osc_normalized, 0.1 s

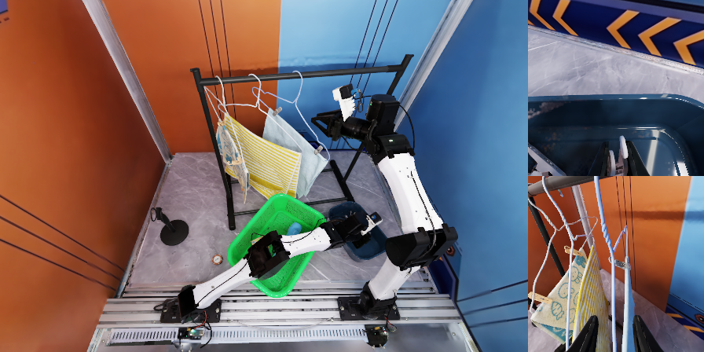R 453 -123 464, 62 77 -15, 76 -64 -13, 31. L 262 -364 53, 30 -80 -52, -93 -36 0, 16. Camera -129 54 877, 64 -1 -77, -1 -100 0

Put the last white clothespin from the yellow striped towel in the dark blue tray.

[0.002, -0.003, -0.001, 0.003, 0.001, 0.002, 0.32, 0.002, 0.000, 0.000, 0.000, 0.000, 0.000, 0.99]
